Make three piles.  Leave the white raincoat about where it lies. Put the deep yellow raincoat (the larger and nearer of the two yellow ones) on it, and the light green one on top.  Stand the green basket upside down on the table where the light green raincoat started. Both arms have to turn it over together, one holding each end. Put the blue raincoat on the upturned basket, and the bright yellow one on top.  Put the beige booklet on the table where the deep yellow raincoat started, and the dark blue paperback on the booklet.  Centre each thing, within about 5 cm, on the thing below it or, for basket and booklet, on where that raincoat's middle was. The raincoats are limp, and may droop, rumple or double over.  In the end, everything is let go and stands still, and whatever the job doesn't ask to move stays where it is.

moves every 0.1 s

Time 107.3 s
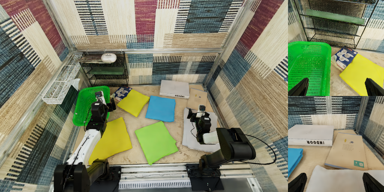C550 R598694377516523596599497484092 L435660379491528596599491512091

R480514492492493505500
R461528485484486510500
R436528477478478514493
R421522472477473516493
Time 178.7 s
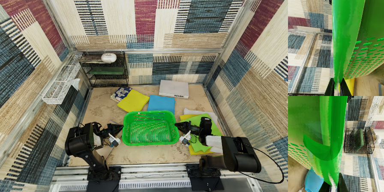C550 R551694346410520539483402511011 L463696346592505540501599486010

R500502500495500501490 L501501499498501499491
R500502500495500501490 L501502499497501499491
R500502500495500501490 L501502499497501499491
R500502500495500501490 L501502499497501499491
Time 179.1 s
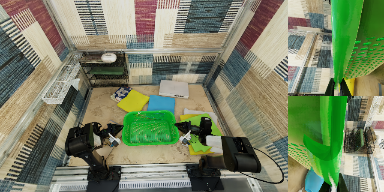C550 R551694347410520539483402511011 L463696346592505540501599487010

R500502500496500501490 L501501499
R500502500496500501490 L501501499
R500502499497500501490 L501501499
R500502499497500501490 L501501498
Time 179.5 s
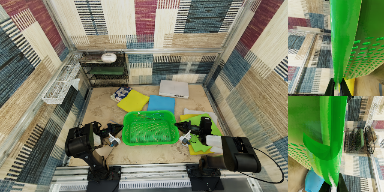C550 R551694347410521539483402512011 L463695346592505540501599486010

R500502499 L501502498
R500502499 L501502498
L501502498
L501502498
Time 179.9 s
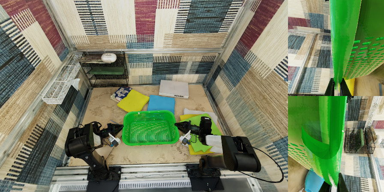C550 R551694347410520538483402513011 L463695346592505540500599486010

L501501498
L501501498
L501501498
L501501498
R500491497489500506490 L504493497487501495491
R501480494480499511490 L507485495475501491491
R503467499474499515490 L509470499471502490491
R504455504475498517490 L510459504471503490491
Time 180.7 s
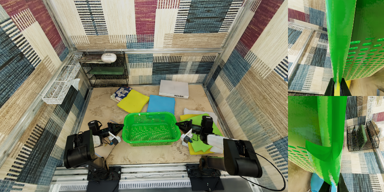C550 R553691347409520537493406532011 L464691346591508540506594468010

R503454507472497518490 L509455508470504489491
R502454506468496519490 L509455509467505487491
R501457510462495519490 L509459512461505485491
R500457514458495519490 L509460515457504485490
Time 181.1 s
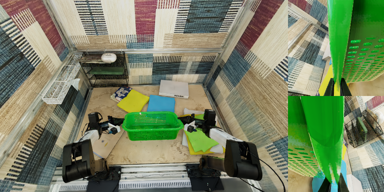C550 R555681353408518534508422563012 L466680351592513536513578438011

R499462511455495518490 L508465512455503485490
R498468504453496517490 L507472506452502485490
R497474494453497515490 L506478498452501485490
R497477489454498513490 L505479495453501486490
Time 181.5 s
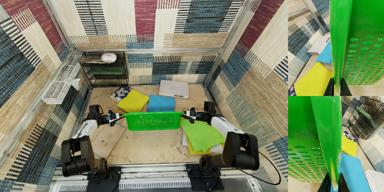C550 R555675358406522527517461591013 L467674355593519530521540411011

R496476490456499513490 L504479496455500487490
R497476493457500512490 L503478499456499487490
R497479494458502512490 L503481499457497487490
R497482495458503512490 L502484500457496487490
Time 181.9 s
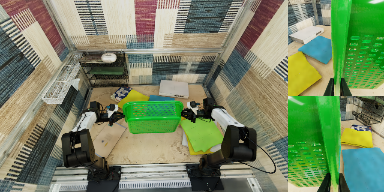C550 R556673357405525520521502598014 L467672354594524524525499403011

R497488491458505511490 L502489496458494487490
R497493489459506511490 L502493495458493486490
R497498486459507511490 L502498491459492487490
R497503484459508511490 L501502490459490487490
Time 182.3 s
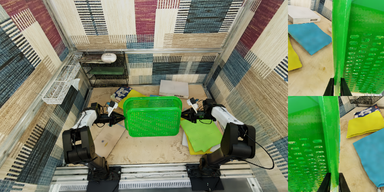C550 R556675354405526516527551581014 L467674351595526519530449420012

R497510483458509510490 L501508489458489487490
R498513483459510509490 L501509491458488488490
R501515485461512508490 L504509494460489490490
R505518487464513507490 L507510497462491492490
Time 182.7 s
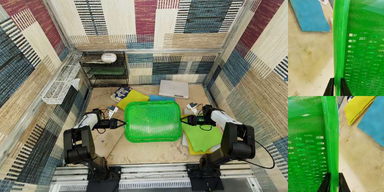C550 R557682348405526516530586541014 L468682344595528516532414461012

R508520488470514504490 L510514498469494494490
R510522488476513502490 L513518498475496497490
R507523484483509499490 L510525497484498500490
R504523481489505496490 L507529497492499502490
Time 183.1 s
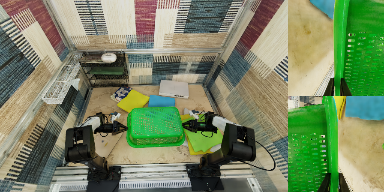C550 R560691343406528521530595503014 L471690339595530509530405499011

R500520475495501493490 L503536495501501506490
R498517470499498491490 L501542491506502509490
R498514470508494488490 L500548485508505512490
R498513470515491486490 L500554481507507514490
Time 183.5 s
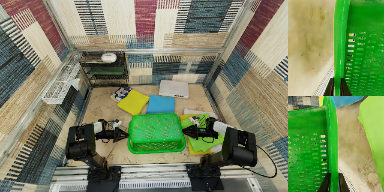C550 R561698335410537521536593491014 L472702331594533506532406511012

R497516475519486484490 L499548486508510517490
R497518480523481482490 L498542492509512520490
R498523486516479480514 L499531502508512519514
R500529487508478477500 L499526508506511518505
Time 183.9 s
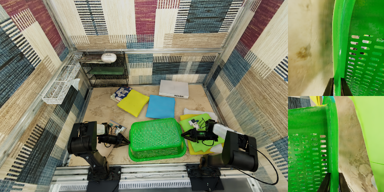C550 R561703329413548514548588494020 L473714322588548493548413512017

R502533490499477471500 L500515514507507511506
R507531498493480468492 L500506521510504507500
R503524504494479469494 L501499524512503503500
R498518505496480472500 L501496524513503501500
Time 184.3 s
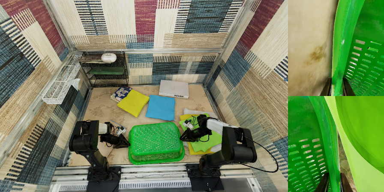C550 R562712327432572489573568495020 L472718321581556486558419512019

R501510504500486482508 L497495524514501500509
R505504503504491490507 L494494523515500500509
R507499504507495497507 L489494524516497500508
R509498506509495498500 L483495524518495502500
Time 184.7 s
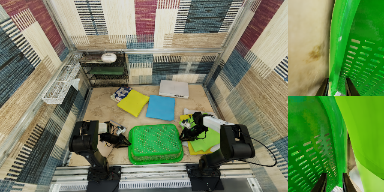C550 R562713326440578483580560495027 L471717322582556487558419512028

R509499506509495498500 L484495523517495502500
R509500505509494497500 L488497520516498502500
R508500507510493497500 L492499519514500502500
R508501508511493497500 L493500518513500502500
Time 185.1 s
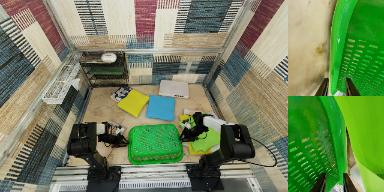C550 R562713325440578481580560493028 L470716322582557491557419512029

R508501509511493497500 L493500519513500502500
R508501509511493497500 L493500519513500502500
R507501509511493497500 L494500518513500502500
R506501508510493497500 L495500516511500502500
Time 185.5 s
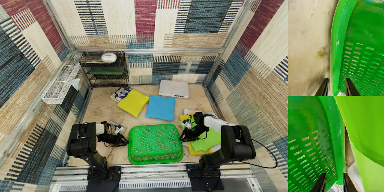C550 R563713326441579483581559497028 L469716324582557495557418507029

R504501507508495498500 L497500512508500502500
R502501507506496499500 L498500508504500502500
R501501506505498500500 L498500505
R501501506504499500500 L499501502
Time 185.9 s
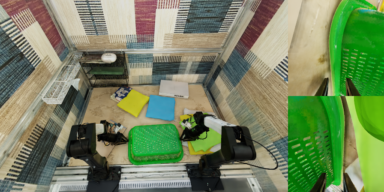C550 R564713327443581484581558503029 L468716327581558498558419502029

R500500505
R499500503
hold
hold
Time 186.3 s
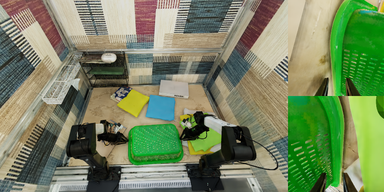C550 R564713328443581486581558505028 L468716327581559499559419502029

hold
hold
hold
hold
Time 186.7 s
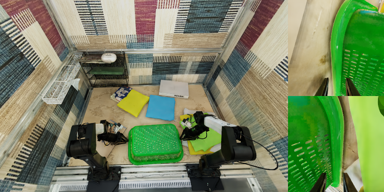C550 R564713328443581486581558504029 L468716327581559499559419502029

hold
R502482489494500500500 L497485486491500502500
R505464480490500500500 L494471474482500505500
R505444490495503502500 L492452486486502512500
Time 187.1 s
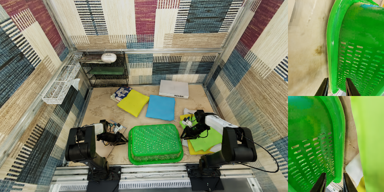C550 R565708329444582486582557502029 L467711325579562495562422506029

R503432500501504503500 L491441502493504518500
R500445522501505503505 L474441523506494525505
R497463540497506502505 L457446534516484529505
R496488553492508502508 L435460538521470530508
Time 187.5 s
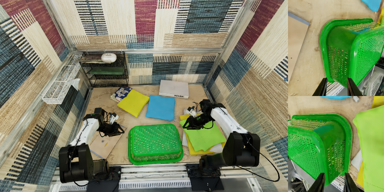C550 R567691341444583497583556503034 L460691335562577511578437500035

R496505560490510501505 L422468543525462530506
R496511563492511500508 L416473545526459527508
R496511568496511500506 L415471549528459526506
R496510571500511499508 L423474546526464522507
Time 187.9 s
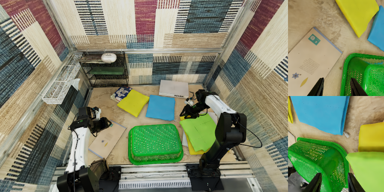C550 R568694364444583499583555491044 L437681346528581551588457520045

R497511572501512499505 L430478541523468519505
R496512565501511500507 L445485532517475514505
R496513559501509500505 L456489526513480510500
R496512544501507500505 L470491520510488507500
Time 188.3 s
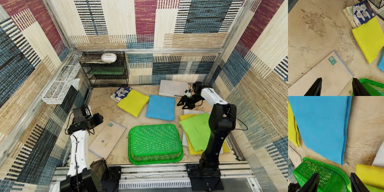C550 R568696387446584509582555484053 L423678353505576565586464536050

R496511534500505500500 L480493515507492505500
R495508517 L487496511505496504500
R495507507 L490498509504497503500
R495507498497500501500 L492498508503498503500
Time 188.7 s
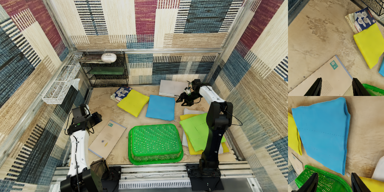C550 R568697393447584512582555482054 L421677354502574567586464537050

R495507497497499501500 L492498508503498503500
R495507497497499501500 L493499507503498502500
R496507497498499501500 L495499505
R496507497 L497499503
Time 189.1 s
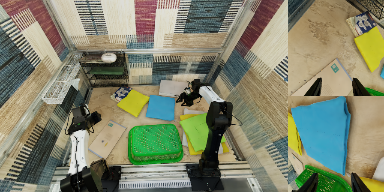C550 R568698393447584512582555481054 L419677356499572569586465538050

R497506497 L498499501
R498505498
R499504497
R499503498
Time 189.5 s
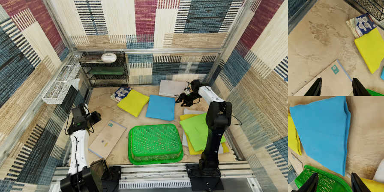C550 R568699393447584511582554481054 L418676356499572570585465538050

R499502498
hold
hold
hold
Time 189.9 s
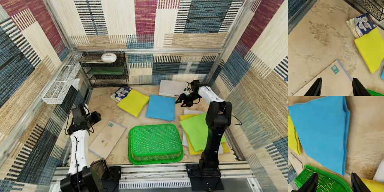C550 R567699393446584510582555481054 L418676356499572570585465538050

hold
hold
R495515509502496506500
R490531519505493512500
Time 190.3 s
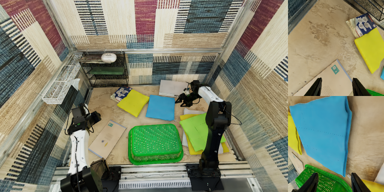C550 R566701393444582510580557482054 L418676356499572570585465538050

R490538517504493511500
R493535513504495507500
R496522508505497503500
R497515508506498502500
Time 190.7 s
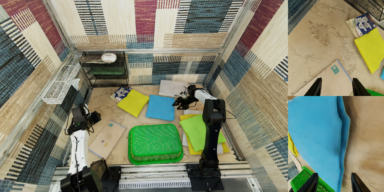C550 R564713396438578507576563485054 L418676356499572570585465538050

R498518505504498501495
R499523501501499501495
R498519500
R497511501
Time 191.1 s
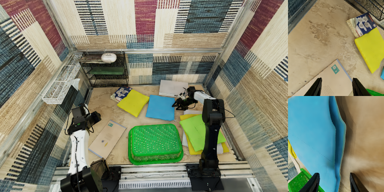C550 R563717396436576509575565486050 L418677356499572569585465538050

R496511501500499499492
R496513499500499498492
R495514499499500498487
R496514498499500498492
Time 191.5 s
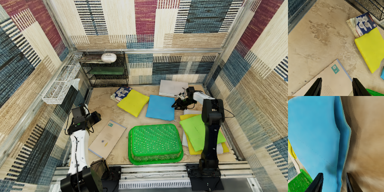C550 R562718397435576510575566488038 L418677356499572569585465538050

R496514497498500498488
R497515497498499497492
R499515496497500497469
R501515496497500497473
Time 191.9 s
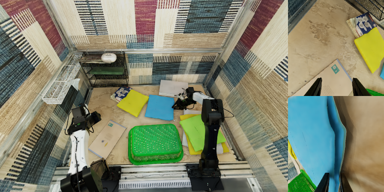C550 R561719397434575510574566488019 L418677356499572569585465538050

R501514495496500497481
R500514494495500496482
R497508495496500496482
R495501497497500496490
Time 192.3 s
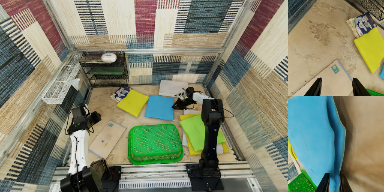C550 R561719397434575510574566488018 L418677356499572569585465538050

R495502498498499496490
R496502498499499496490
R497502498499499496490
R498502498499499496490
R498502498499499496490
R498503498499499496490
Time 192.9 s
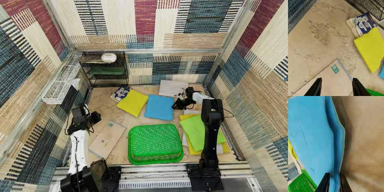C550 R560719397434575510574566487018 L418677356499572569585465538050

R498503498499499496490
R499502498499499496490
R499502498
R499502498
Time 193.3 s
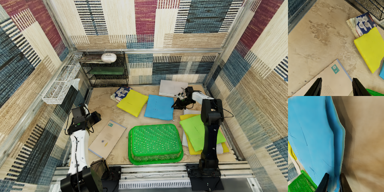C550 R560718397436576509575565487018 L418677356499572569585465538050

R499503498
R499503498
R499503498
R499498495498499499490
R499494492496499499490
R499484490495499500490
R499475487494499501490
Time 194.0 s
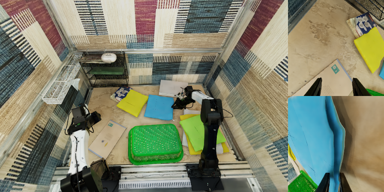C550 R559717397438578507577562486017 L418677356499572569585465538050

R499459487495499504490
R501443488496499506490
R503425492499500509490
R504411495502501511490
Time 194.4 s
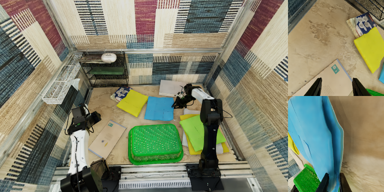C550 R558709394439579500578560482017 L418677356499572569585465538050

R506400494502501514490
R506396492501502516490
R508395500505504518490
R509398507508506518490
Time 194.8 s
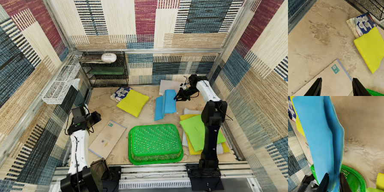C550 R559683395434575504574566486017 L418677356499572569585465538050

R505404502509507519490
R500412495508507519490
R491427481503506519490
R484427473503505517490
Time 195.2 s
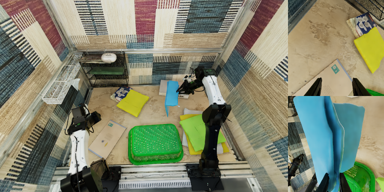C550 R559665395429570511568572486017 L418677356499572569585465538050

R474427465504502515490
R465427457505498513490
R454438457505495511490
R450450461504495510490
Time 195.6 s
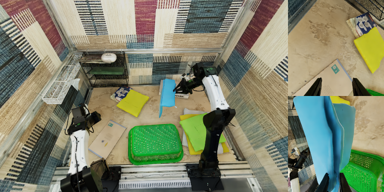C550 R547651383427567509567574490017 L418677356499572569585465538050

R450463459502497509490
R452470457503499508490
R454471455504501507490
R454467458507502507490
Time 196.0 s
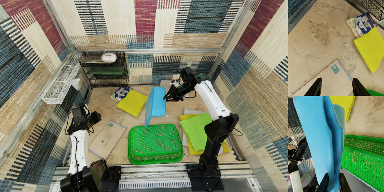C550 R528650365427569499568572490017 L418677356499572569585465538050

R454466462508502508490
R454470464508503508490
R453473465507503508490
R452473466506503508490
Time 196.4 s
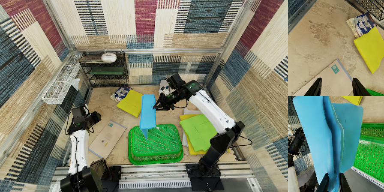C550 R514648350429570496570571494017 L418677356499572569585465538050

R450470468507502510490
R449468469507501512490
R452473472507501513490
R456476475507500514490
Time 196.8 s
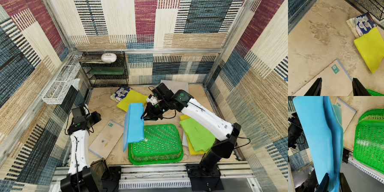C550 R496648334430571493572570500017 L418677356499572569585465538050

R465486483506501514490
R472492489506500514490
R488500497505500513490
R501503501505500513490
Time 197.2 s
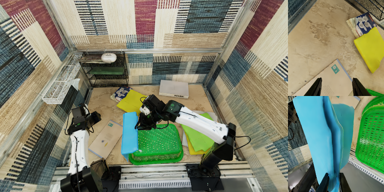C550 R488660324433573490574568502017 L418677356499572569585465538050

R519500505504500513490
R531494507504499513490
R543484509505497514490
R552480510506496515490
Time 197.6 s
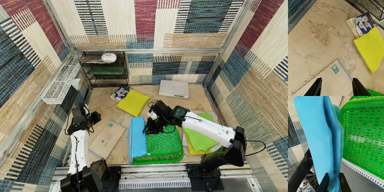C550 R501669323434575489575566501017 L418677356499572569585465538050

R558479509507495514490
R562481506506494513490
R561489506506494511490
R559498505506494510490
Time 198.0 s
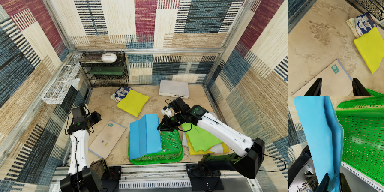C550 R522669327432573493573568502017 L418677356499572569585465538050

R554511505506494508490
R550518505507495507490
R541524504506496507490
R534526503505497507490
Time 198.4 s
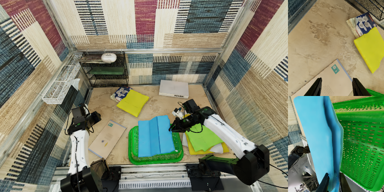C550 R540680329434575493575566502017 L418677356499572569585465538050

R524523503504498507490
R516519503504499508490
R507510504504499508490
R501506504504499509490
